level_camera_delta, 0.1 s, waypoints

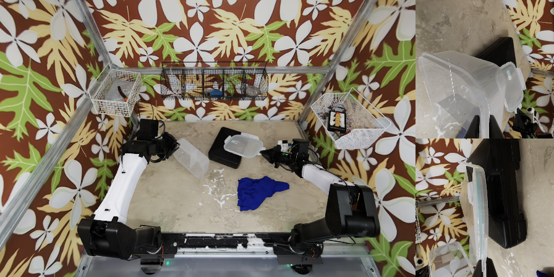R 268 721 486, -68 45 58, 33 90 -30, 5. L -144 604 450, 43 71 56, 53 -70 48, 8. Camera 864, -1 78 63, 100 1 0

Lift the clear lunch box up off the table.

R498506497499498500495 L498504503496491482492
